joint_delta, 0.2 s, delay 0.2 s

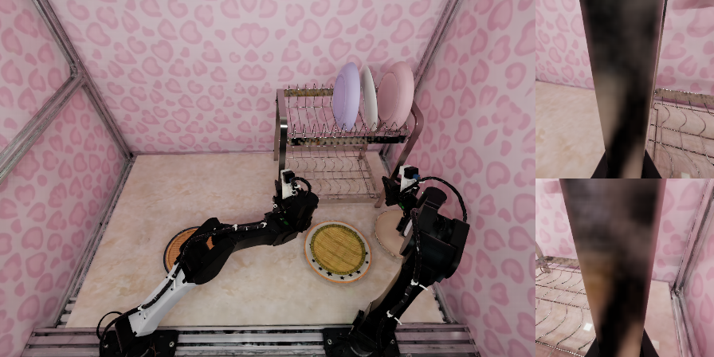R joints -35 113 53 52 -49 -5, 470 -474 149, 96 26 -10, 26 -97 -1, 21. L joints -57 144 110 20 -74 -13, 461 -96 146, 95 32 -8, 32 -95 -1, 21. Camera -130 -52 873, 64 0 -77, -1 -100 -1

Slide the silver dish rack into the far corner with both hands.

R494502505507508504479 L503506507518540516479
